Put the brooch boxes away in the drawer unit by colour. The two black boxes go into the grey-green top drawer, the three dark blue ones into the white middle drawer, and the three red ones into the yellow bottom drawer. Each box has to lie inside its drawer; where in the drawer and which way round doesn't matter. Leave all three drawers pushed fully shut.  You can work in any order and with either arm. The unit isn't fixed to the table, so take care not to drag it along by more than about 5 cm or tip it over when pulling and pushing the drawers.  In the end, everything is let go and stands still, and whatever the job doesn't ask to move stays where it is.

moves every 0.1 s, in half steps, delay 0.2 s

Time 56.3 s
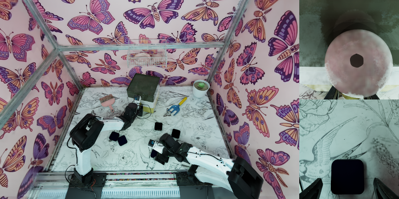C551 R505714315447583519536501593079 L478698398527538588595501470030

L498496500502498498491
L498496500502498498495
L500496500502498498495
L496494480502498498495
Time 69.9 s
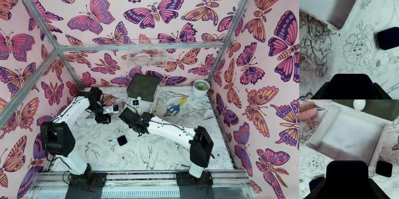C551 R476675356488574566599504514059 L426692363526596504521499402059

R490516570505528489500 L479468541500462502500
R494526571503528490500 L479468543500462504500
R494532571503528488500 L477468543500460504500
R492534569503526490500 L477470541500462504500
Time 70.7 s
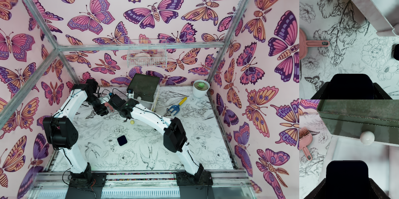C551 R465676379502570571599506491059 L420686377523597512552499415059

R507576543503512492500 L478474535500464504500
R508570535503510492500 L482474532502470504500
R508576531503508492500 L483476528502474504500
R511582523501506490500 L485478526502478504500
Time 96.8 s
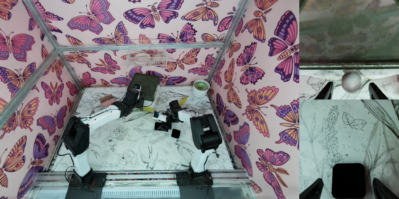C551 R510714363436576508515502599077 L478680398524558578596501470051

L502502504
L502504498
L500502496
L502502496
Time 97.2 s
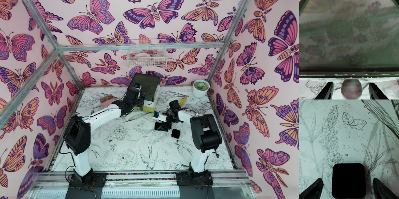C551 R510714363436576508515502599077 L478680399524558578596500471051

L502502496
L502502496
hold
hold
hold
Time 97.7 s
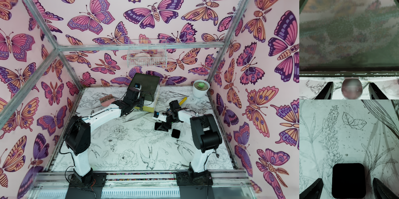C551 R510714363436576508515502599077 L478680399524558578596501471051

R499514506504498502495 L502502500502498498495
R499530512506496501495 L504502504502498498495
R501542506502496500495 L504502504502500498495
R501548494498498500495 L502502504502500500495
R503532490498498500495 L502500504502500500495
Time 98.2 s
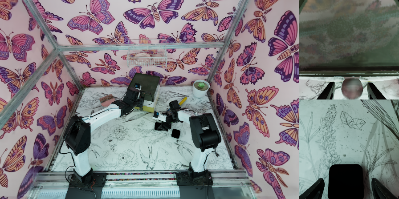C551 R510716364436576508514501599072 L478681399523558578596501471046

R505520489498500500495 L504500504502500498495
R503512490498500500495 L504500504502500498495
R503510490498500500495 L504500504502500498495
R505510487498500500495 L504500502502500498495
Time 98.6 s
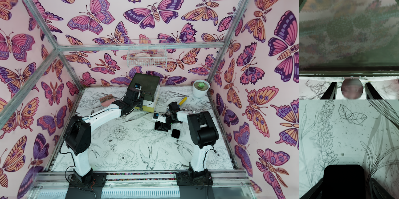C551 R510720365436576508513501599066 L478681399523558578596501471039

R504510485498500500495 L502498502502500500495
R505508487496500500495 L502498502502500500495
R503504494498500500495 L500500500500500500495
R500500498500500500495 L500500500500500500495
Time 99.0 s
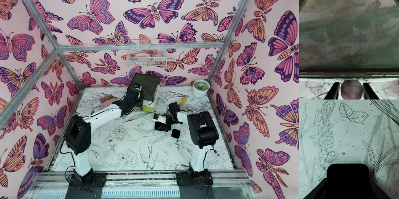C551 R510721364436576508514501599059 L478681399524558578596500471032

R500498496500498500495 L498502500500498500495
R501486490496498500495 L498502500500498500495
R502474484492500499507 L498502500500498500495
R502454486494500499500 L496500480500498500507
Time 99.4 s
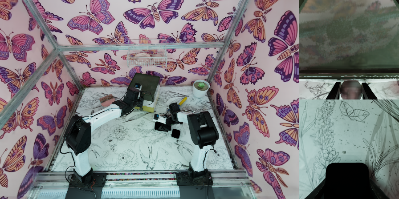C551 R510721363436576508514501599057 L478681400524558578596500471030

R503434488494502499500 L493498460
R498412500 L482500434
R495398511506506501500 L471502409496498502500
R495418511506506501500 L475502420
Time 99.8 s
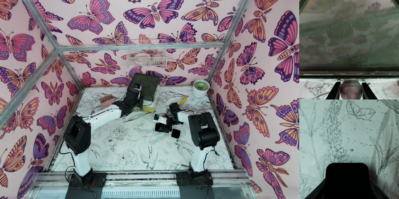C551 R511718360437577504513506599057 L478681398524556579596500471030

R497422506504510500500 L475502420494500503500
R499424506502512500500 L474502416494500503500
R499428508502512500500 L475504420494500503500
R497426512506514501500 L472504417492500503500
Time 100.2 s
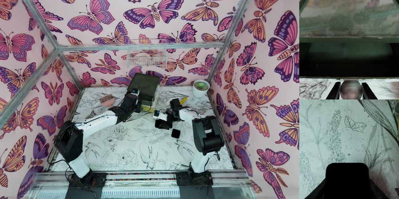C551 R511708361436577507517505598057 L474681386523557579596500472030

R497432510506516499500 L473504419492500503500
R497440510504516500500 L473504421492500503500
R495444511506516499500 L475504426492500503500
R493448513506514501500 L479504438494500503500
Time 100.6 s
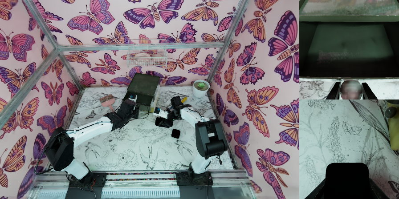C551 R512702362437577510522505598057 L472681377523558578596500472030

R493452511506512501500 L480504446
R495456511506512501500 L482504452
R495458511508510499500 L483504460
R493460511508508501500 L486504463
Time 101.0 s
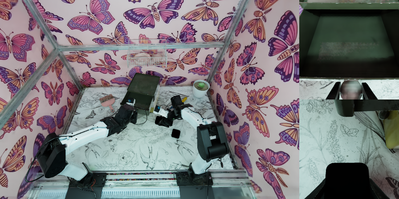C551 R512698362438577514528506596057 L470681369523558578596500472030

R493460509510506501500 L486504463
R493462509510506501500 L486502463
R493460509510506501500 L486502461496504502500
R493462509510506501500 L488502463496504502500
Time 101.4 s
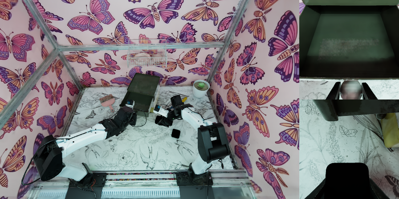C551 R512697362438577515530506595057 L469681367522558578596500472030

R495466509508504501500 L488502469
R495468509508504501500 L491502477
R495470509508502501500 L492502481
R495470509508502501500 L492502481
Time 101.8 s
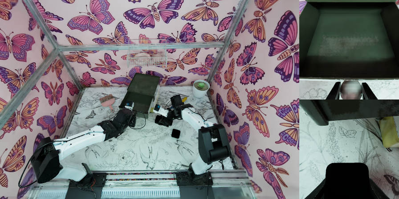C551 R511696362438577516532505595057 L468681364522559578596500472030

R495470509510502501500 L492502481
R495470509508502501500 L492502481
R495476509508502501500 L492502483
R497488508 L495502489
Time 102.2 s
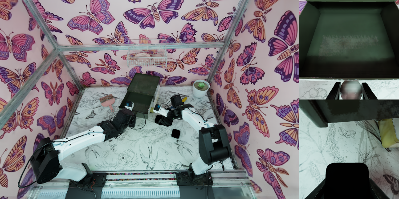C551 R511694362438577518532503595057 L468681363523559578596500472030

L497502494
hold
hold
hold
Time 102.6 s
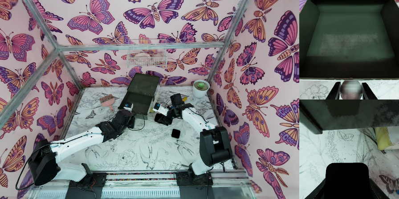C551 R511692363439576520533502594057 L467681362523560577596500471030

R496486486496506498504 L492498481493502507521
R494472468490514497500 L482492462487504512521
R487448453492518497500 L470476451483508510513
R484432447494520497500 L464458452485510506500
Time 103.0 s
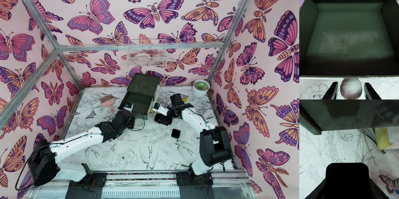C551 R510691362439577521535502594057 L466682359523563574595502469049

R484434451494520497500 L465450460486512504500
R485436455494520497500 L464452464484514504500
R485442457492522497500 L460462470483514506500
R483440456492522497500 L458466471481516506500
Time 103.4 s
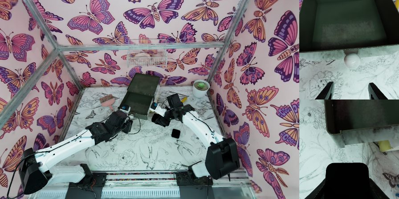C551 R506680355440576525540501592057 L462676351526568568593502463050

R492460469494518497500 L473476479486512504500
R489456477494520497500 L475478479487514506500
R484454482493522495500 L473482479487516506500
R472438481496522496500 L465476480485516506500
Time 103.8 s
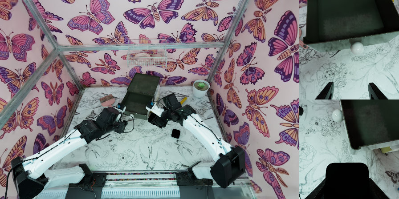C551 R501669349442576529547502588057 L456672346530575559589501455050

R462438498498522498500 L466474482489514505500
R458452517496522496500 L472474481489514505500
R453468530493520495500 L476480483491514505500
R449490548493518493500 L479480492492510503500
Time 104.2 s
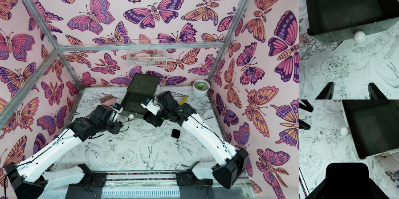C551 R495657346443575534551501586057 L451670343530579552586500449050

R451500560495514494500 L480476500496506502500
R450504570496512496500 L483472506
R466508552498508496500 L489476509
R468514556498506496500 L495482511
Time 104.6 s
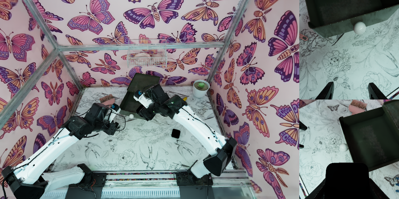C551 R485652353445575536557502582057 L448668340531583547583500445050

R469518564498504496500 L499484510
R459518583 L499482512
R473524565498504496500 L500482514
R477532563497504494500 L500482514504496498500
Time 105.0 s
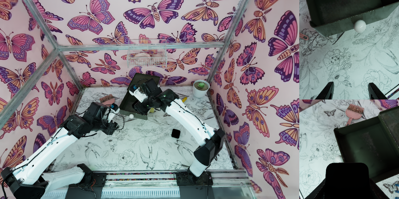C551 R479651361445575537558502581057 L447668340531584545582500443050

R476530567498504496500 L500486514
R463526585 L501494510
R476530567 L501502506
R479544563497502494500 L500504504
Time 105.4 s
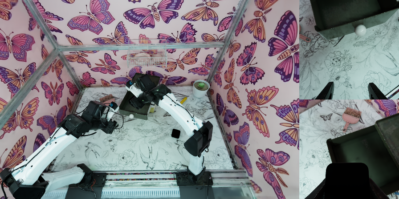C551 R473653371446575538559502580057 L446665341532582547583500444050

R477546563
R467544578500502498500
R475544565
R482568554498500496500
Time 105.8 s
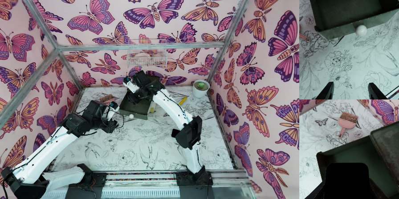C551 R467655383446574540561502579057 L447666341531583547583500444050

R483578548500500498500
R483572546
R486586540
R490590531
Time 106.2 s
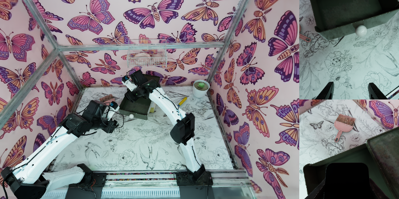C551 R464661388446574541562502579057 L447665341531583547583500444050

R495586523
R496560521
R498538520506498503500
R500524516506498503500
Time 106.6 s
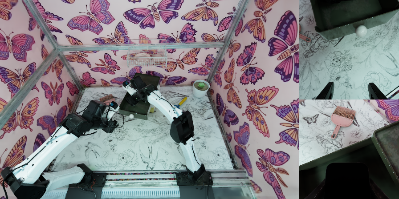C551 R463674389448576538562503578057 L447665341531583547583500444050

R504522514
R505516509504498502500
R507514509
R509512507502498500500
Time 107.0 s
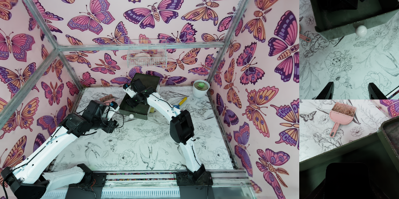C551 R463679390448576538562502579057 L447665341531583547583500444050

R509512505
R509506505
R509506505
R507500507
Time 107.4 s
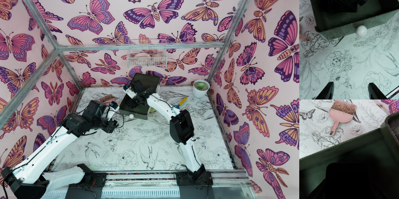C551 R463682390449577538562502579057 L447665341531583547583500444050

R507496507
R507496507
R507498505
R504496502
